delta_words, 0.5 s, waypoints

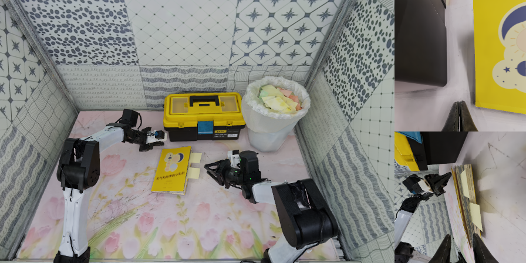R 46 793 455, -80 39 46, 32 92 -22, 27. L -165 853 623, 72 66 22, -2 34 -94, 0. Camera 884, 0 78 63, 100 0 0

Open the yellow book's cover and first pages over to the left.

R left 4 up 9 near 12 tipaway 1 ccw 11 tipright 1 close 5 L right 10 down 7 near 9 tipnear 3 cw 2 tipright 1
